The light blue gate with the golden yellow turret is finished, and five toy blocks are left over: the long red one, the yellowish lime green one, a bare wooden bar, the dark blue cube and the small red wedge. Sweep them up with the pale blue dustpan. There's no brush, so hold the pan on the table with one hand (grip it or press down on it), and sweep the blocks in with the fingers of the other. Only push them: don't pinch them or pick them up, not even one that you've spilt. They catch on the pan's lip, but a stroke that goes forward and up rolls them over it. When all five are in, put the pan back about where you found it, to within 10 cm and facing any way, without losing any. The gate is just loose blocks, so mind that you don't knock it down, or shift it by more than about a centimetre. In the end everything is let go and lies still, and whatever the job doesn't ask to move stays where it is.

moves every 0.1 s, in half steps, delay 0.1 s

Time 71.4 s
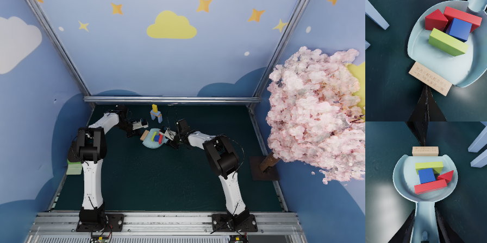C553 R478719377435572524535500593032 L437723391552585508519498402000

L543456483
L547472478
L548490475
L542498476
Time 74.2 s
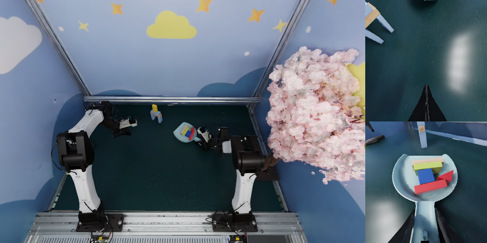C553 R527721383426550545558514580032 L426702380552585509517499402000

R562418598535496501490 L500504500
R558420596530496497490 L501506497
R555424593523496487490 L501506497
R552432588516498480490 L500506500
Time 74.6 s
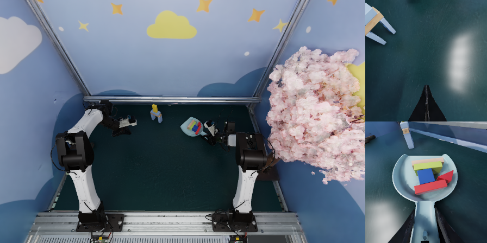C553 R537719393430554546561513578032 L426702380552585509517499402000

R536436572518496483490 L500506500
R533444562513498479490 L500506500
R532454558506500474490 L500506500
R530462561511500478490 L500506500
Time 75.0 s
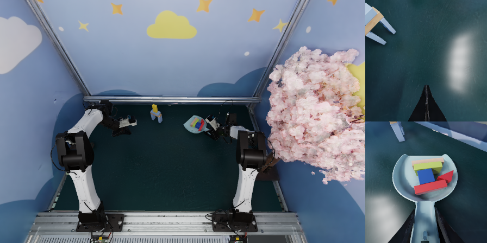C553 R542719397438568540563512577032 L426702380552585509517499402000

R521464562519498485490 L500506500
R515476551521498493490 L500504500
R511482549520500495490 L500504500
R511488549519502496490 L500504500
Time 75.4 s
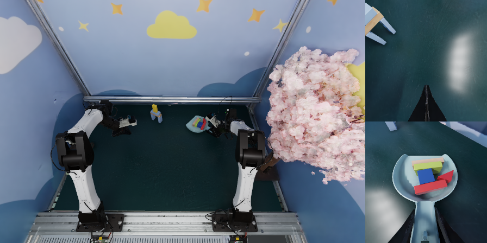C553 R544718399443572539563508577032 L426702380552585509517499402000

R510488547517502497490 L500504500
R509492545515502498490 L500504500
R510498542514504497490 L500504500
R509500541512504498490 L500504500
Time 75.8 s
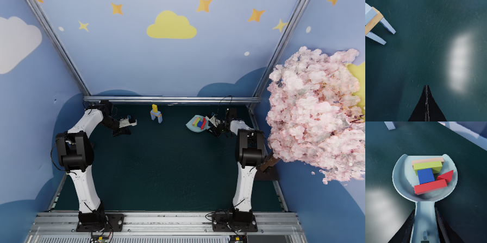C553 R545718401443572539562506578032 L426702380552585509517499402000

R509498536512504498490 L500504500
R509498536512504498490 L500504500
R510498534512504498490
R508498535511504499490
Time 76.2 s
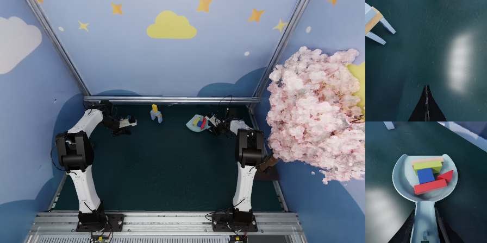C553 R545719401444572540562506578032 L426702380553585508517499402000

R510498534512504498490
R508498530511504499490
R507494521508504498490
R506492515504504500490
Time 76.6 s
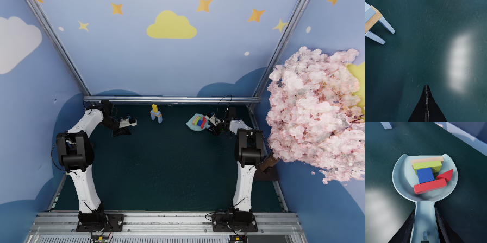C553 R545719404444572542562503578032 L426702380553585508517499402000

R504492511
R504492507
R503492505
R502492503
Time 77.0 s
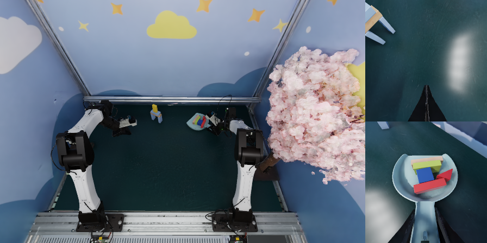C553 R546719405445572543563502577032 L426702380553585508517499402000

R500492504
R499492503
R499494503
R498494501
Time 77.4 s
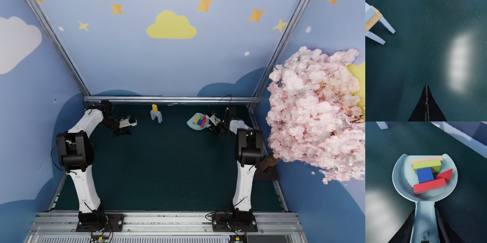C553 R546719405446572543564502577032 L426702380553585508517499402000

R498494501
R498494501
R497494502
R497494502
R497494502
R499494503
R499496503
R499496503
R499496503
R499496503502500499540 L500500500500500500540
R501496502502500499540 L500500500500500500540
R499494503503498501540 L500500500500500500540
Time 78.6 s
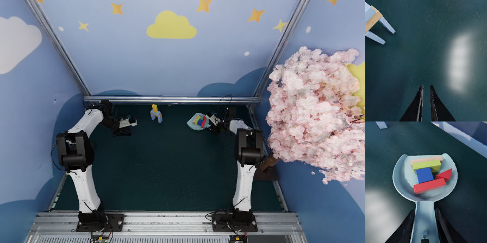C553 R546720405447573543565502576069 L426702380553585508517499402039

R497492502504498503527 L500500500500500500540
R495492503504496503523 L500500500500500500540
R495492503504496503511 L500500500500500500531
R495492503 L500500500500500500514
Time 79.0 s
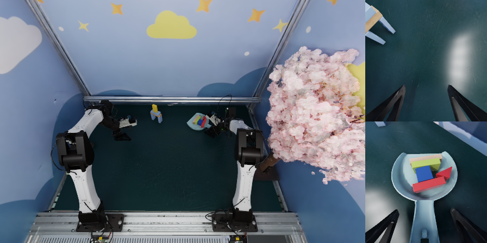C553 R546720405447573543565502576095 L426702380553585508517499402090

R495492503 L500500500500500500506
R494494501
R497494502
R498496501
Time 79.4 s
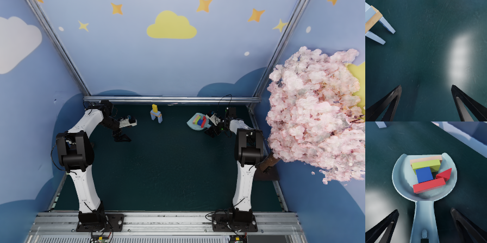C553 R546719405446573543564502577095 L426702380553585508517499402096

R500492500
R500490500
R506464494
R513438490
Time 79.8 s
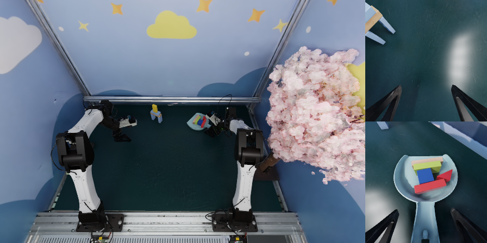C553 R546719405445572543563502577095 L426702380553585508517499402096

R517416486
R522400483
R523400485
R521414484
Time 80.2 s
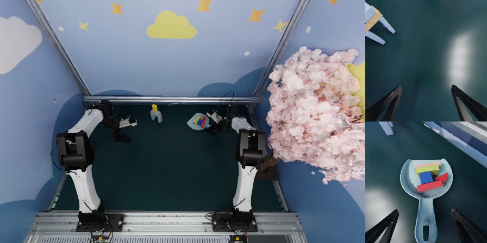C553 R548709404445572543563502578095 L426702380553585508517499402096

R514440483
R513454481
R511458482
R513454486
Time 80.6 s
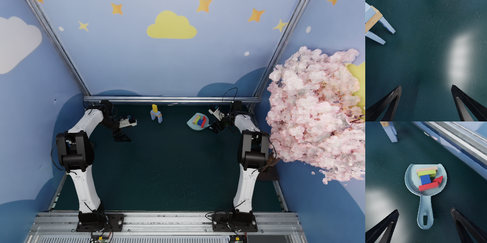C553 R549705403445572542563503578095 L426702380553585508517499402096

R512448489
R511446491
R511448491
R511450491
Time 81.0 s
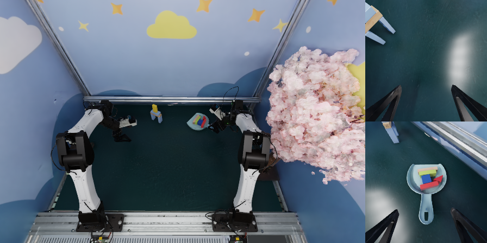C553 R549701402445572542563503578095 L426702380553585508517499402096

R510456490
R509462491
R508466493
R508468493
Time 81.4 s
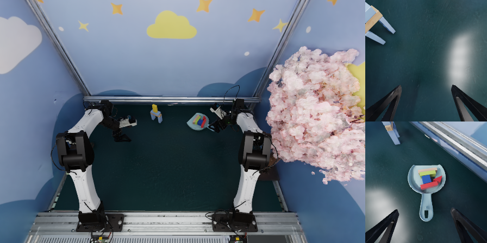C553 R550700402445573541563503578095 L426702380553585508517499402096

R509468495
R509468495
R507470496
R503480498
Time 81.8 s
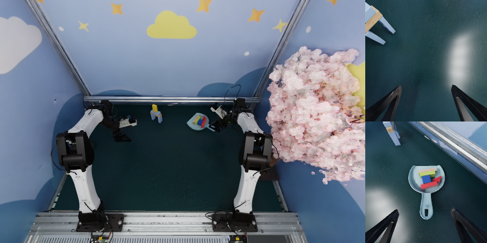C553 R551697401445572543563502577095 L426702380553585508517499402096

R502494499
R500506500
R500508500
R500506500
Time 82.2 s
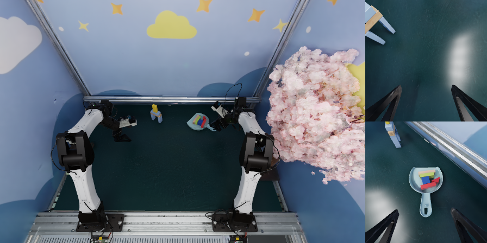C553 R551695401445572543563501577095 L426702380553585508517499402096

R500506500
R500506500
R500506500
R500506500
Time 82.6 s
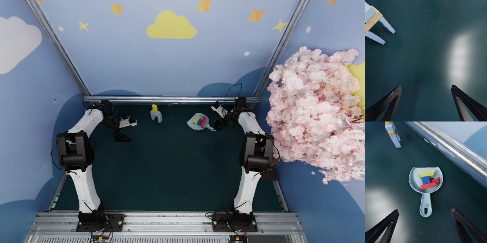C553 R551695401445572543563501577095 L426702380553585508517499402096

R500506500
R500506500
R500506500
R500506500
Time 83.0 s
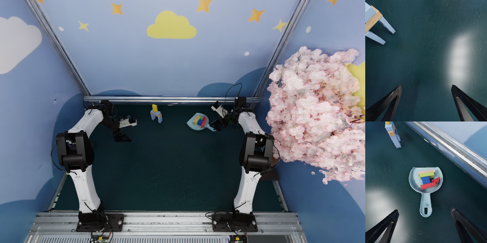C553 R551695401445572543563501577095 L426702380553585508517499402096

R500506500
R500506500
R500506500
R500506500
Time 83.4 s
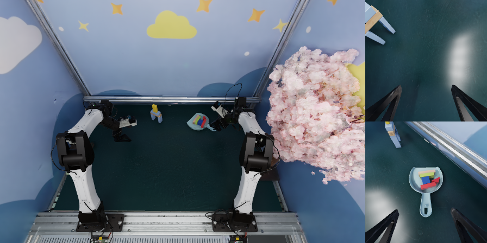C553 R551695401445572543563501577095 L426702380553585508517499402096

R500506500
R500504500
R500504500
R500504500
done
